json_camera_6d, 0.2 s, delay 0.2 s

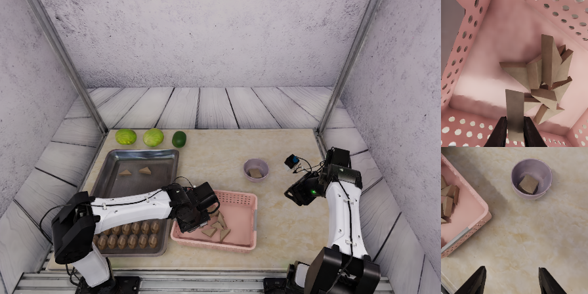R 249 145 802, -35 23 91, 78 -47 42, 54. L -77 274 846, 16 51 84, 90 -42 9, 15. Camera 887, -2 -67 -74
{"right": {"position": [0.249, 0.145, 0.802], "rotation": [-0.526, -0.850, 0.013, 0.776, -0.473, 0.417], "gripper": 0.054}, "left": {"position": [-0.077, 0.274, 0.846], "rotation": [-0.397, -0.750, 0.529, 0.905, -0.417, 0.088], "gripper": 0.015}}

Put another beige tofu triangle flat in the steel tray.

{"right": {"position": [0.249, 0.145, 0.802], "rotation": [-0.525, -0.851, 0.013, 0.777, -0.472, 0.417], "gripper": 0.055}, "left": {"position": [-0.077, 0.269, 0.844], "rotation": [-0.405, -0.751, 0.522, 0.899, -0.431, 0.077], "gripper": 0.013}}
